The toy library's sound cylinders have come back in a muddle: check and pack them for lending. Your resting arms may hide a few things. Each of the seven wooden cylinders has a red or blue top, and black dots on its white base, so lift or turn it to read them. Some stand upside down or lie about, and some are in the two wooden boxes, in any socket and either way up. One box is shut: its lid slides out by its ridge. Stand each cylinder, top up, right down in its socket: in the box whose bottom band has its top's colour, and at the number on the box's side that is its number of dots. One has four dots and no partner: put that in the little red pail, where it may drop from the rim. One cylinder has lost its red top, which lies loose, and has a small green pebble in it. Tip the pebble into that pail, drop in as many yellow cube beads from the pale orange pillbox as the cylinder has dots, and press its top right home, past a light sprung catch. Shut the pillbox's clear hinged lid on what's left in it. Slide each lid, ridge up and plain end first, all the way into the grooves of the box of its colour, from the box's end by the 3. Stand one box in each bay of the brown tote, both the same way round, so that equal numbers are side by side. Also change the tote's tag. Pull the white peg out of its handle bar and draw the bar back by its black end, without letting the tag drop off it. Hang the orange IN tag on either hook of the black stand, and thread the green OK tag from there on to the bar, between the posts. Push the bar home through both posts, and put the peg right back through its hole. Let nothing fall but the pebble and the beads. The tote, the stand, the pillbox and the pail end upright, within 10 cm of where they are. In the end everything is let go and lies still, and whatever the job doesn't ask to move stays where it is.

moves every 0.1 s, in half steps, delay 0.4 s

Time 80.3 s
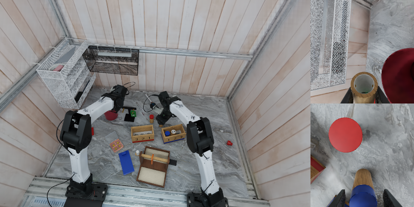C550 R513703389479597514563502578049 L410676403427549547560580510029

R500498500500502500491 L500498502423550551490
R507468487496500498491 L500498502420554553490
R511436475489500495491 L502498502418556556490
R505402489496500498490 L502498502416556558490
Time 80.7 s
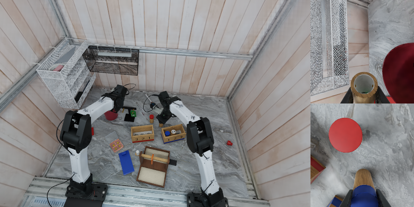C550 R513703389480597514563502578030 L410676403426549547551586490029

R498386502502500502490 L502498502416556558490
R500426498 L500498502416556558490
R504478485494500499490 L500498502414556558490
R509524477485500494490 L500498502414556558490
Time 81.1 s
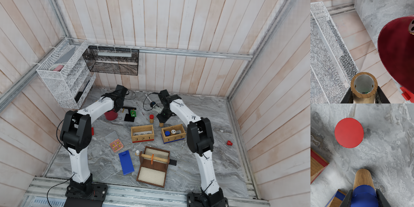C550 R513695389480597514563502578030 L410674405426548548519583447029

R508532479487500495490 L500498502414556558490
R504528485490500497490 L500498502438542541490
R503526490492500497490 L500498502461526527490
R500516496 L500498502479514514490
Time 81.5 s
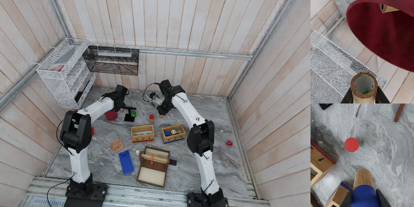C550 R513682391478596519563499578030 L411673407426547549481555419029

R500514498 L502498502489506507490
R500514498 L500498502494504503490
R498514500
R500512500
